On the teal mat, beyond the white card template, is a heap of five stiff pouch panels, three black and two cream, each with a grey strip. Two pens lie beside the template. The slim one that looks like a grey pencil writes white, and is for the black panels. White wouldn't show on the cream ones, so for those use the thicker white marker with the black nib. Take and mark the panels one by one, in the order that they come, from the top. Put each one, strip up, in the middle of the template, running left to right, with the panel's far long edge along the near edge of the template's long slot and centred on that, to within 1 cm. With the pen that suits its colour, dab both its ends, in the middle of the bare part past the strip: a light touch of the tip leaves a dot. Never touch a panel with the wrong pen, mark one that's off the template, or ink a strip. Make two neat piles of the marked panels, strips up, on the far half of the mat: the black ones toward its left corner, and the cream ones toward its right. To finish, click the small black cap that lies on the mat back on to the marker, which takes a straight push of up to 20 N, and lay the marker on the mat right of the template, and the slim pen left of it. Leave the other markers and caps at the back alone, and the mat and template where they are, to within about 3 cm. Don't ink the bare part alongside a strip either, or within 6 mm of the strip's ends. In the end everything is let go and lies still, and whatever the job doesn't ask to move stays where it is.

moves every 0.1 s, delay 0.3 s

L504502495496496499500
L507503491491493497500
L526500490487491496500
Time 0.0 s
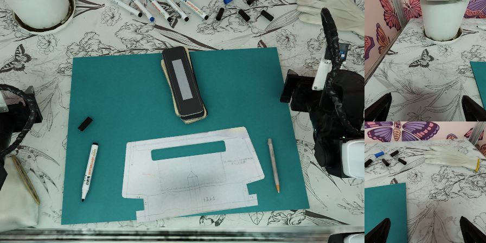C567 R569661346510547588599499489093 L406660333481541589598506519092

L541493493485489495500
L558494498484490495500
L561500498482489495500
L562506496481489496493
L562510496481489496493
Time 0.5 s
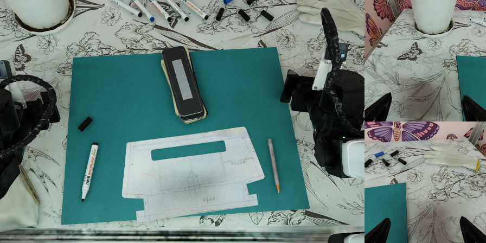C567 R569661346510547588599499489093 L420659333482551584598503520092

L563509495481490497493
L563507495482490497500
L564504496482491497495
L564503496483491498500
L563502499485492499500
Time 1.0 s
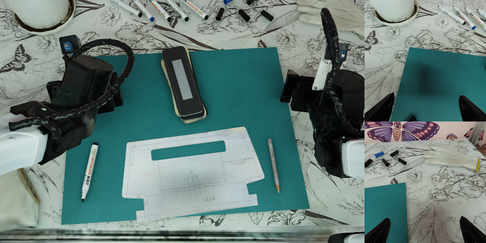C567 R569661346510547588599499489093 L453656337486567573598497521084

L563501500487494499500
L550506501491496500500
L538510501493498501500
L517514498495498503500
L507514499496499503500
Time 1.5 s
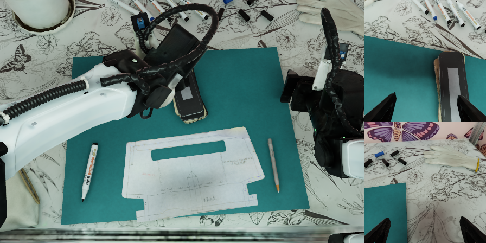C567 R569661346510547588599499489093 L486654343490577564596491525080

L499510498497499503500
L498505499498499502500
L499503499
L499502499
L499502499
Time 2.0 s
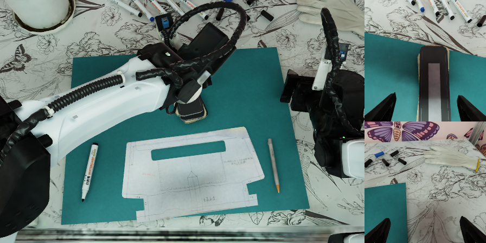C567 R569661346510547588599499489093 L494657344490579561596492526080

L499503499
L499503499
L499503499
L499502499
hold
hold
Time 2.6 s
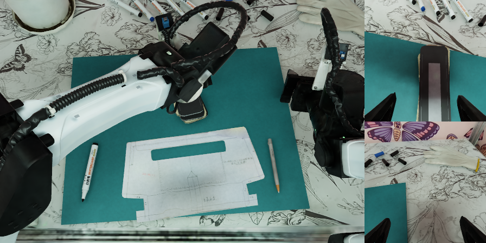C567 R569661346510547588599499489093 L494657344489579560596493527080

hold
L503500500500500501500
L506501499499500502500
L512503499
L514505499
L510506499
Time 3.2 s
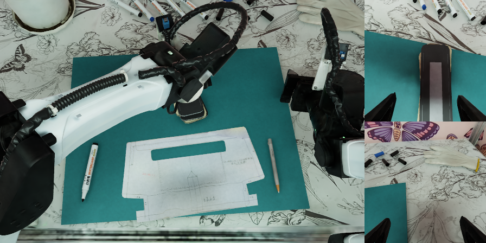C567 R569661346510547588599499489093 L494658344488580559596494527080

L505506500500500502500
L500504501
L498501501
L498500501
L498500501
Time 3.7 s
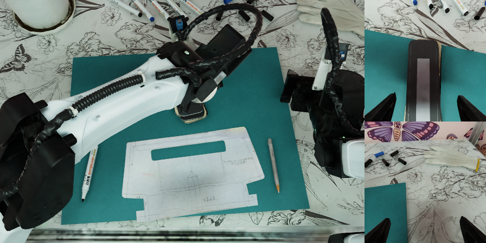C567 R569661346510547588599499489093 L500659344489580558596494526080

L498500502
L498500501
L498500501
L498500501
hold
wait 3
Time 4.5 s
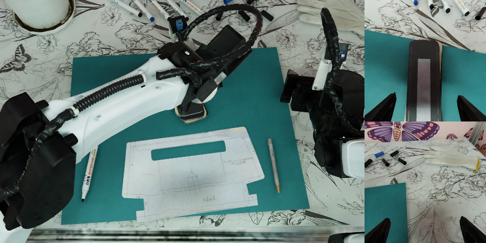C567 R569661346510547588599499489093 L499659344488580559596495527080

L499506500499500501500
L499512499498501502500
L499516499497501502500
L499518498497500503500
L499515499497500502500
L499511499
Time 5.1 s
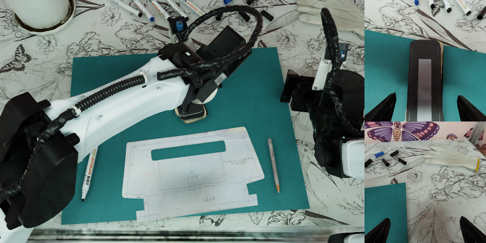C567 R569661346510547588599499489093 L499661344487580558596496527080

L500504500
hold
hold
hold
L500499500500500499466
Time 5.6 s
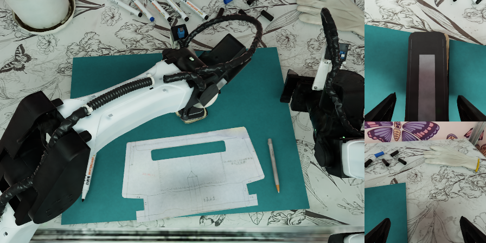C567 R569661346510547588599499489093 L499666344484581556596500527080

L500499500500501500466
L501499500500501500483
L500499500500500500492
L500499500500500499492
L500500500500500499492
L501499499
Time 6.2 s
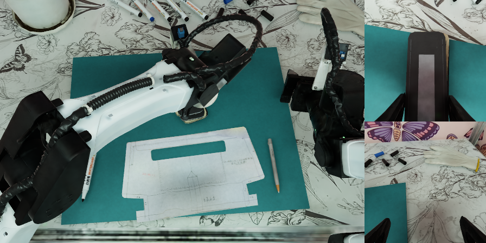C567 R569661346510547588599499489093 L499666344484581556596500527055

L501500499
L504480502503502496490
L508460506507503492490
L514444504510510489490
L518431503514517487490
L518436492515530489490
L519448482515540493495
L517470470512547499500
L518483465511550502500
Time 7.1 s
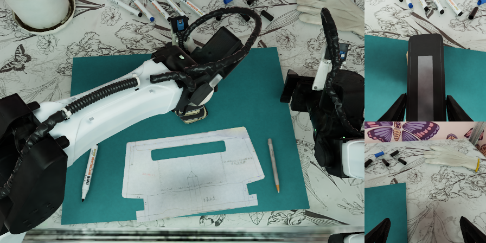C567 R569661346510547588599499489093 L500656344495578563598492517048

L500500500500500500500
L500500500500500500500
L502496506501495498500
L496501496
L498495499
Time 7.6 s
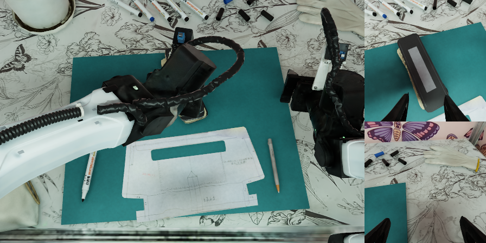C567 R569661346510547588599499489093 L499651335517575564598494480046

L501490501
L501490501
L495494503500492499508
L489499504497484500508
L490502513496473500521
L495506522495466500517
